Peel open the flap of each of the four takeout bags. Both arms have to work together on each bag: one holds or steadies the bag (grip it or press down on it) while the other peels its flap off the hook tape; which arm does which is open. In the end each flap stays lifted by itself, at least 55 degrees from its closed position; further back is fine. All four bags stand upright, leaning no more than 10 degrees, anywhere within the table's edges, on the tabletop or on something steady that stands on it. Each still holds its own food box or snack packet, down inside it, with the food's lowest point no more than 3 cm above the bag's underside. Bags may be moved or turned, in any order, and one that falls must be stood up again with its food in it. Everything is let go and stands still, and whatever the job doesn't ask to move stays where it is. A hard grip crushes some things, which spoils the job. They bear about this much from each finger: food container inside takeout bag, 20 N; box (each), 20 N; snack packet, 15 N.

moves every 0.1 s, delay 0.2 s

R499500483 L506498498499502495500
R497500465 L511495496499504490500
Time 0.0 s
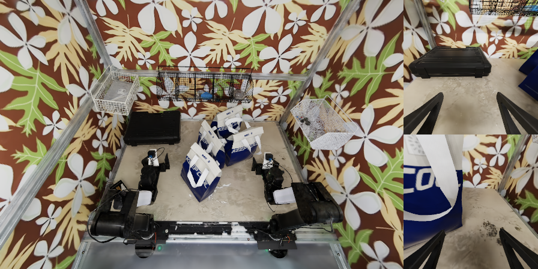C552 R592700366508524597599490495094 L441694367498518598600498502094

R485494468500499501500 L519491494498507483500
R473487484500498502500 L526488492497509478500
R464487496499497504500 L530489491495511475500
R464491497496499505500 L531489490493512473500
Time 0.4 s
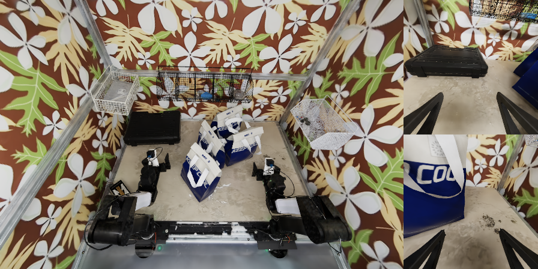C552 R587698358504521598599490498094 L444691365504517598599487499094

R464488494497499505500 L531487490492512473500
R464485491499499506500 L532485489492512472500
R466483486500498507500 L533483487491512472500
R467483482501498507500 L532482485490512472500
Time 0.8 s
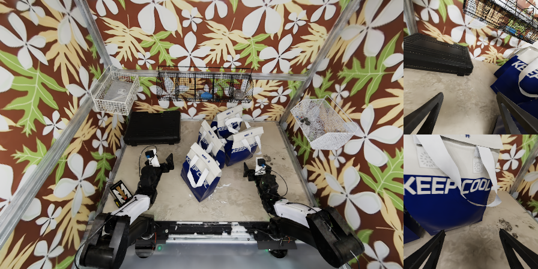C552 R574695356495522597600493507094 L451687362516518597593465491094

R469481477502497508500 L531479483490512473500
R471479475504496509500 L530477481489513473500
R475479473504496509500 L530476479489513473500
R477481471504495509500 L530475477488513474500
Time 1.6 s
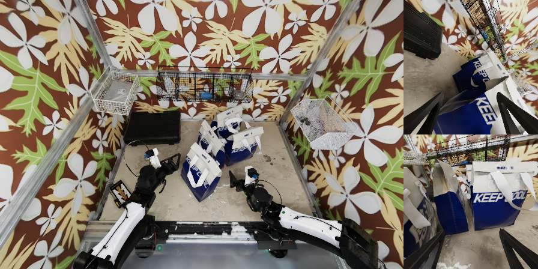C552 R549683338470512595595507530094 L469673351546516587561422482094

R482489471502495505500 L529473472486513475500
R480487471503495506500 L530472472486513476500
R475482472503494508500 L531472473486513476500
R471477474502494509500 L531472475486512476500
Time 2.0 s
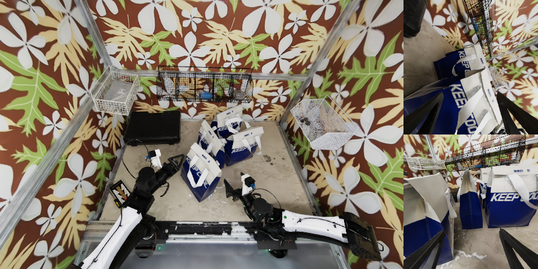C552 R539679326457507590590511543094 L479664342562512578535407486094

R468475482501495509500 L529474479488511477500
R467470488501495510500 L527475483489509478500
R471473496500496510500 L521476490493506481500
R475478499500497508500 L517477495495504484500
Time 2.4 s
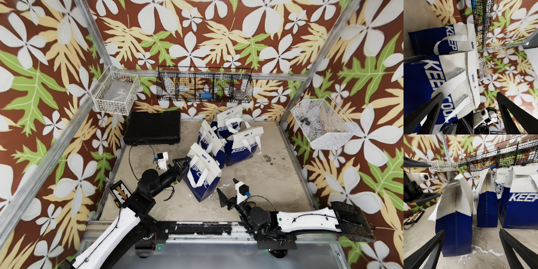C552 R528677318448505585585513551094 L490661334574509566515401497094

R484481500500498508500 L508478499499501488500
R490485500500498506500 L502480500501499492500
R495487500500499506500 L499481501503498494500
R496489500500499505500 L499483500503499495500
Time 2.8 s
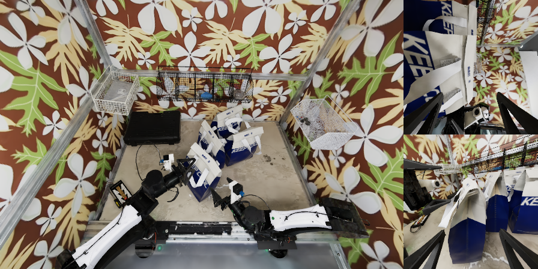C552 R523675318446504584584515553094 L494659332578507563506400504094

R496489499500499505500 L499483500504499496500
R497490500500499504500 L499484500504499496500
R497492500500499503500 L499485500503499497500
R498494500 L499487499503500498500
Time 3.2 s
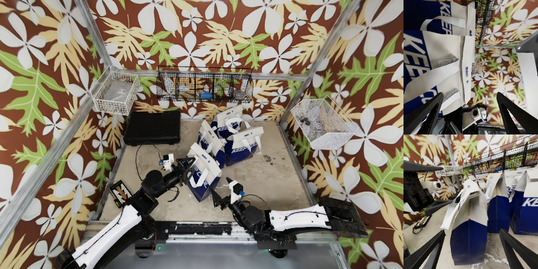C552 R522673318446502584583516553094 L494658332577505563503400504094

R499497499 L499491499
L500497500
hold
L501502500
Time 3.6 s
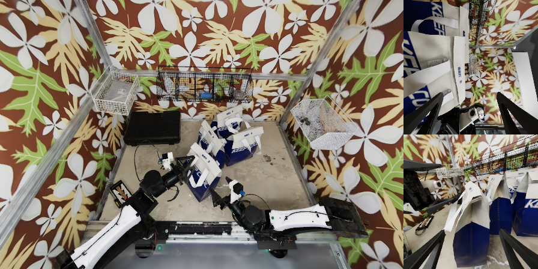C552 R521672318445501583582518554094 L494654332577501564501400501094

L501503500
L500503500
L500503500
L500503500
L501502500
L501503500
L500502500
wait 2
R492508511500502500500
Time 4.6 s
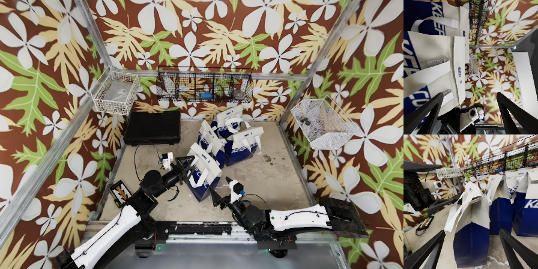C552 R521672318445501583582518554094 L494654332577501564501400501094

R485516521
R479516529
R476510530
R483496518500498505500
R488491508501498506500
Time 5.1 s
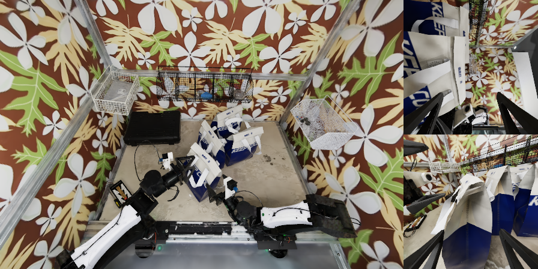C552 R518678325448505586585515551094 L494655332577501564501400501094

R494496500500498503500
R497502499
R497503500
R497503500
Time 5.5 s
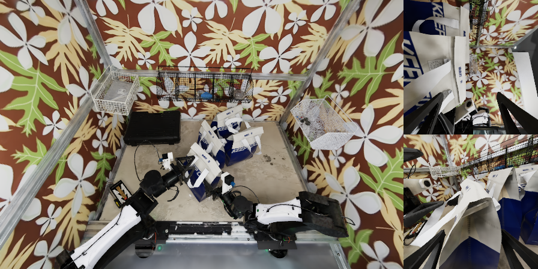C552 R515676328448501585584519551094 L494655332577502564501400501094

R498503500500499499492
R498502499500499499492
R499501500500500500484
R500501500500500500484
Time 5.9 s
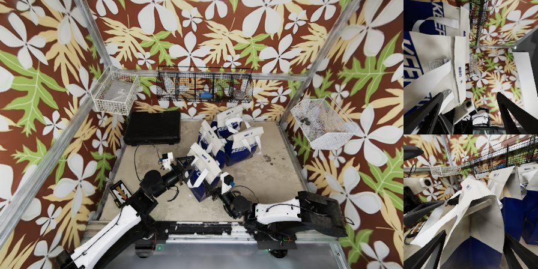C552 R514676328447502585583519552089 L494655332577502564501400501094

R500501500500500500484
R501501500500500499484
R501500500500500499492
R501501500500500499492
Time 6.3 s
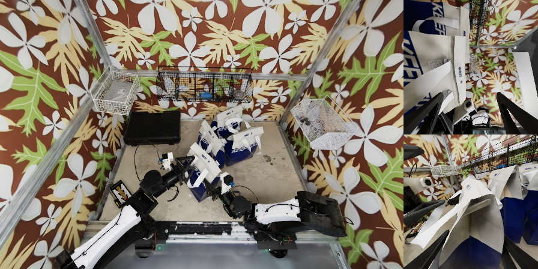C552 R514676328447502585583519552078 L494655332577502564501400501094

R500501500500500499492
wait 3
L512500510
L523499520
L526497523
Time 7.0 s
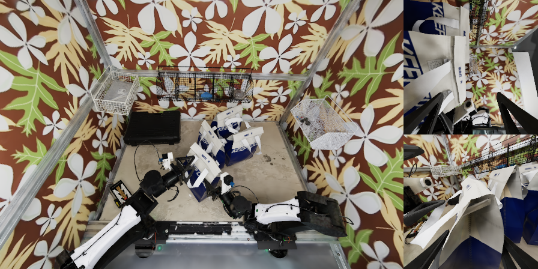C552 R514676328447502585583519552078 L494655332577502564502400501094

L521491520503498498500
L513488515504497497500
L509487513503497497500
L507485513502497498500
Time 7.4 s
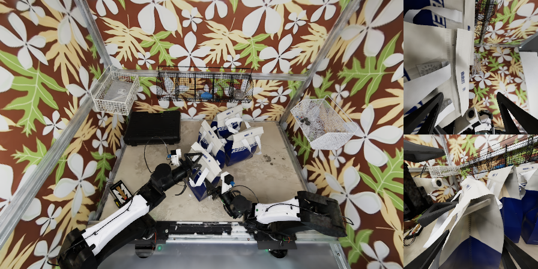C552 R515676329448502585584520551078 L503657338579506561504400504094

L504481510502497498500
L501477507502497498500
L501477505
L502480504
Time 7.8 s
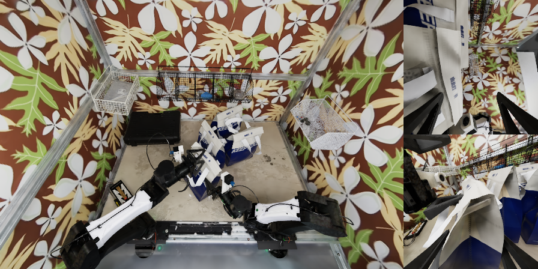C552 R515676329448502585584519551078 L505652341578502562502400502094

L503473505
L504466506502498498500
L503463506503498498500
L503471505
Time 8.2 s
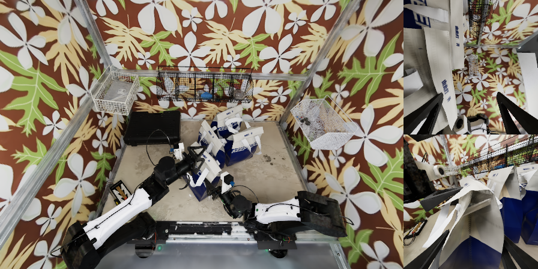C552 R515676329448502585584519551078 L506647341578504563503400503094

L501476503
L500477502497499502500
L497465500497499502500
L495454499497499502500
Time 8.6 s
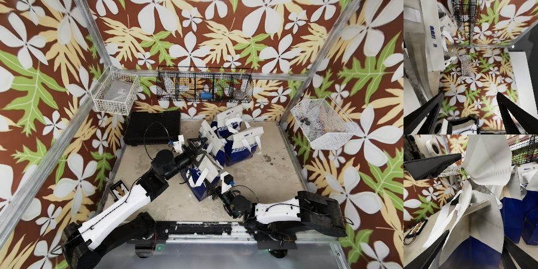C552 R515676329447502585584519551078 L507634342578499563500400499094

L496469500497499502500
L498491501496499503500
L502516503494499505500
L502520504494499505500
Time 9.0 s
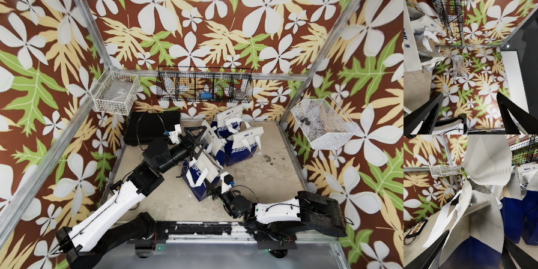C552 R515676329447502585584519551078 L505616341577496563497400496094

L502514504496499503500
L501510504497499502500
L501508504
L501506503
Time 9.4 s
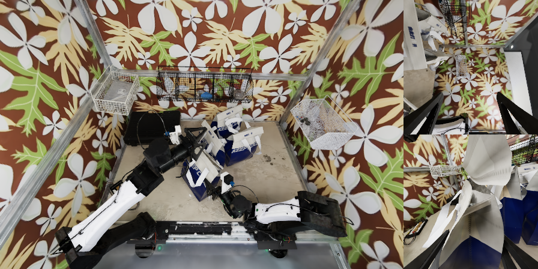C552 R514676329447502585584519551078 L505620341577500563501400500094

L500504501
L500502501
L500502501
hold
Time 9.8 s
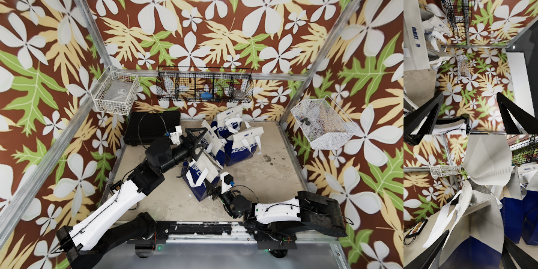C552 R514676329447502585584519551078 L506621341577502563502400501094

hold
hold
hold
hold
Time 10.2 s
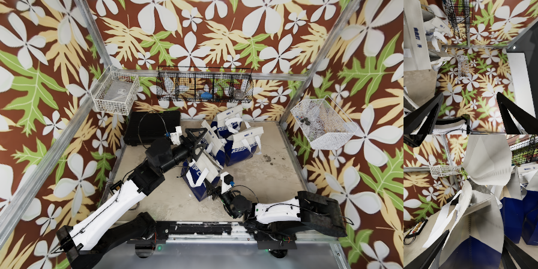C552 R514676329447502585584519551078 L506622342577503564502400502094

R501495500 L501494509
R501490500 L501488518499501500500
R500486500 L502479532499503501500
R500481501 L502467538500505500500
R499477502 L502463536502507499500
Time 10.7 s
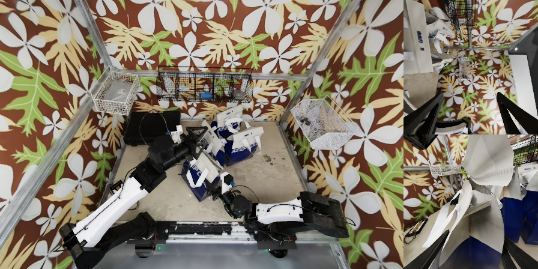C552 R515676328447504585584517552078 L506622348575506566504400505094

R500473502501501504490 L504468533501510499500
R493472505501501505490 L504474526501510499500
R485471508502502506490 L504478522501510499500
R467473515502503507490 L504483513501509499500
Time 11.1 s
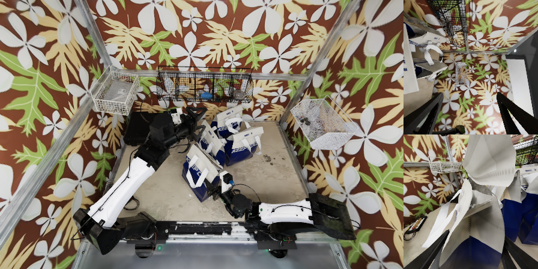C552 R515674328447506584584514552078 L505613362576505564503400504094

R453479520502503507490 L503484508501508499500
R443484524502504507490 L502488501501507499500
R441482526502504509490 L501490497501505499500
R441477528503505511490 L501492495501504499500
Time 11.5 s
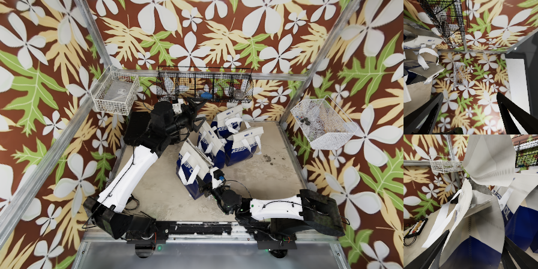C552 R503672331447508584584513552078 L506610369580504560503400504094

R443478529503506510490 L501492496501503499500
R446480529503506509490 L500492497501503499500
R449482529503506508490 L500492497
R453485528502507507490 L500493498
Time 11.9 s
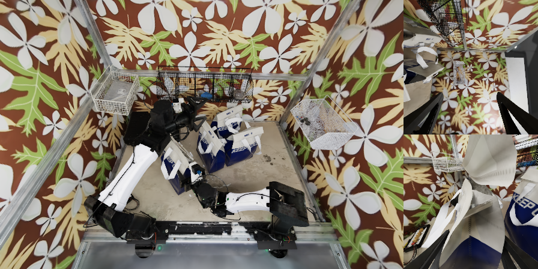C552 R481672337447507584584514552078 L506610369581504559502400504094

R455487528502507506490 L500495499
R458489528502507505490
R460490528502507505490
R464491527501507504490
